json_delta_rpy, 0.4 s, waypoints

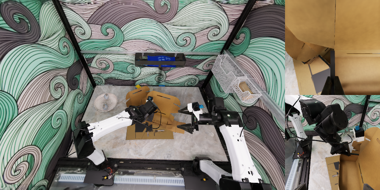R 184 -153 323, 19 90 -38, 98 -21 -1, 92. L 291 17 200, 63 -20 -75, -32 -95 -1, 6. Camera -139 30 882, 65 4 -76, 5 -100 -1

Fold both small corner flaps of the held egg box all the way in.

{"right": {"position": {"x": 4.7, "y": 14.2, "z": -23.0}, "rotation": {"roll": 0.0, "pitch": 0.1, "yaw": -0.3}, "grip": 1.00}, "left": {"position": {"x": -32.5, "y": 65.8, "z": 0.1}, "rotation": {"roll": -0.7, "pitch": -1.2, "yaw": 10.2}, "grip": 0.02}}
